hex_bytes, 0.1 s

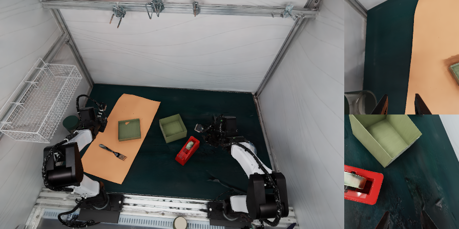R 177 841 463, -43 70 57, 39 -43 81, 38. L -403 865 558, -15 67 72, 91 38 -16, 35. Camera 977, 0 82 57, 100 0 0

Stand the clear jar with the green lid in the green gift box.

77081378E7DB7F48868E87FB7D27FA8627E27898D2
